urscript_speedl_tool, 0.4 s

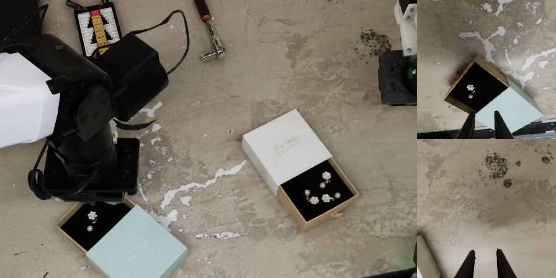R 260 634 447, -3 89 45, 100 0 5, 27. L -131 639 286, -2 100 0, 100 2 0, 24. Camera 725, 0 87 50, 100 0 0

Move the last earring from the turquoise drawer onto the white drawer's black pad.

speedl(in_tool([0.000, 0.000, 0.000, 0.00, 0.00, 0.00]), a=5) # right
rq_move(181) # right
speedl(in_tool([-0.003, -0.030, 0.035, 0.01, -0.03, -0.10]), a=5) # left
rq_move(186) # left
